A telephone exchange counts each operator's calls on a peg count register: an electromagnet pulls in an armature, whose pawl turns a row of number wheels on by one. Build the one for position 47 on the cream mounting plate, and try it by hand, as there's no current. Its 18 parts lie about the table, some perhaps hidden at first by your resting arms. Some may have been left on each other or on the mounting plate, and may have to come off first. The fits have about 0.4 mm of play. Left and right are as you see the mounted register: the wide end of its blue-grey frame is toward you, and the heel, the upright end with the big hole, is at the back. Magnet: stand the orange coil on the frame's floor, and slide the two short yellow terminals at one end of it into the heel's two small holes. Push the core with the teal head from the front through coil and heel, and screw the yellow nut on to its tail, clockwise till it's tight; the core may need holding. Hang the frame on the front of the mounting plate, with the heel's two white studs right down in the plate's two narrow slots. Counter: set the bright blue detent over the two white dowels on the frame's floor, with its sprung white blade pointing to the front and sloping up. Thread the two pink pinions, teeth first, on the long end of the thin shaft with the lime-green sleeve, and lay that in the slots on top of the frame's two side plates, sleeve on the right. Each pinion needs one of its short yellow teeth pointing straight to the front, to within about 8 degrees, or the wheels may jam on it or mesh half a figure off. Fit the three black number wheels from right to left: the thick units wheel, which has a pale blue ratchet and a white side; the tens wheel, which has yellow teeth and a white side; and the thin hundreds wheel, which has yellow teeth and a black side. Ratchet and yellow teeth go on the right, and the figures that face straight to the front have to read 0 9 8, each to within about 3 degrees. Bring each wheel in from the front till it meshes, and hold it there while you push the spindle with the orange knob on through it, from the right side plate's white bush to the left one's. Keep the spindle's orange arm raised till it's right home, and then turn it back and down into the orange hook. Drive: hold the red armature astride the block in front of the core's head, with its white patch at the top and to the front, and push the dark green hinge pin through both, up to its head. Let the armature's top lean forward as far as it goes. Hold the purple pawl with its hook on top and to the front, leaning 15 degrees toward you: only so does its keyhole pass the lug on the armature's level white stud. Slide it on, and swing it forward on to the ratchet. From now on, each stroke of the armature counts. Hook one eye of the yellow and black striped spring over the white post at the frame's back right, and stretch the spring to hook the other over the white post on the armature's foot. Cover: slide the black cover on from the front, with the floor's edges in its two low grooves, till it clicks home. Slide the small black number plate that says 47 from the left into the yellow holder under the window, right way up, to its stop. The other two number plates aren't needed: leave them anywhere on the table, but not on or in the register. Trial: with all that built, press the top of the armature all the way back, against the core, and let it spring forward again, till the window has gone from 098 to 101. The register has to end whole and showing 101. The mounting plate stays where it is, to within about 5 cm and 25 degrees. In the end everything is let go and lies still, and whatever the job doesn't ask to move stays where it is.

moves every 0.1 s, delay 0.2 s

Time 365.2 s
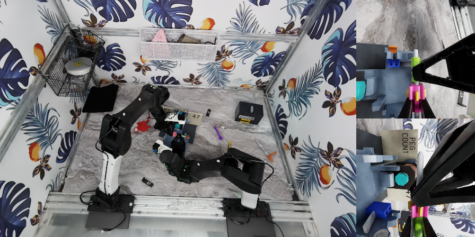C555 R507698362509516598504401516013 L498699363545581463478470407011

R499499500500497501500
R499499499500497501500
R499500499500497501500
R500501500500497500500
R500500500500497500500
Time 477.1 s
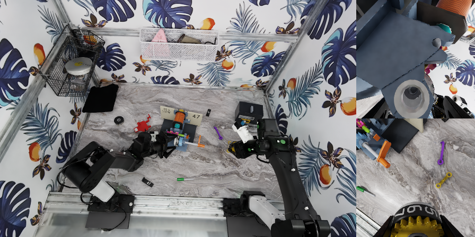C555 R566687342463584540587517546057 L503705357584530545509410543070

R473490515511496509490 L487483492501502500500
R475490516512497509490 L495481494501503500500
R471489516513495510490 L496474497503502499500
R470488517514495510490 L497462500506502498500
R469485518514494510490 L499457503508502497500
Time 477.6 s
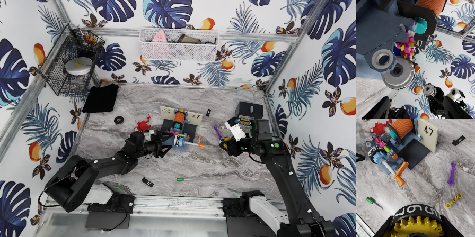C555 R555684346451574547581519555057 L499695354585524546506407537070

R469484518515494510490 L499457503508502497500
R469483518515494511490 L499458502508502497500
R469485517515495511490 L498458502508502497500
R468484517515495511490 L498455502509502497500
R477486514512497508490 L497469502506502498500
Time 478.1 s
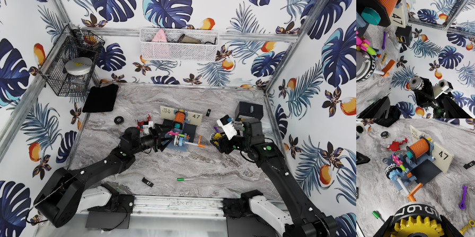C555 R544680350439561551574518565057 L500677355587511547500403523070

R474484516513496510490 L497483501
R468484517515494511490 L497496500
R461484517516492512490 L498498500
R459482517518492513490 L498497500
R461477518519493514490 L498497501
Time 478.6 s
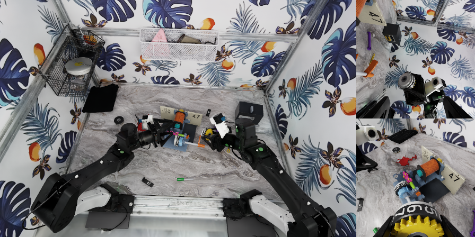C555 R532677353429548552565516574057 L500670356588506547498401517070

R462475518520493515490 L498496501
R463475517519493515490 L498497500
R464476515519493515490 L499498499
R466478513518493514490
R470480511516494512490
